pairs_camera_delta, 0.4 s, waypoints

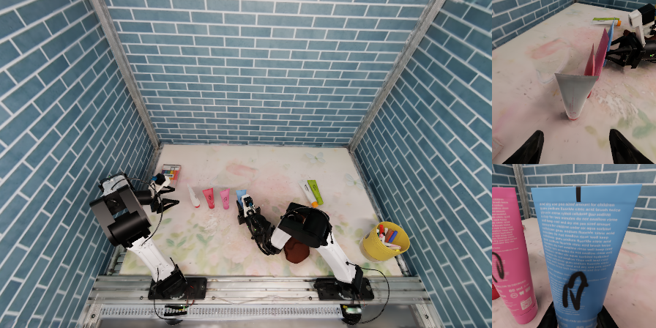R -20 170 950, -42 -64 64, 91 -32 28, 32. L -295 130 859, 79 2 61, 44 67 -60, 63. Camera 893, 3 -64 -77

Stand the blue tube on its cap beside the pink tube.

R: position x=-2 y=+3 z=+7 rotation rx=-0.2 ry=+0.1 rz=-0.1 grip=+29 | L: position x=+0 y=+0 z=+0 rotation rx=-0.1 ry=+0.0 rz=+0.0 grip=-1
